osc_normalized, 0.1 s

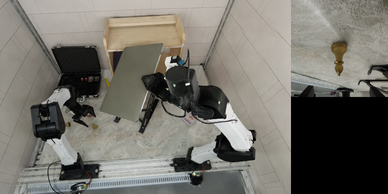R 198 -66 511, 75 58 -32, -8 56 82, 15. L 269 263 79, -25 -43 -87, 86 -51 1, 66. Camera -182 -38 956, 56 -4 -83, -7 -100 0

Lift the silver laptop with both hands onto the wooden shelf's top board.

[0.059, -0.016, 0.034, 0.078, -0.016, -0.087, 1.00, 0.000, 0.000, 0.000, 0.000, 0.000, 0.000, -0.41]
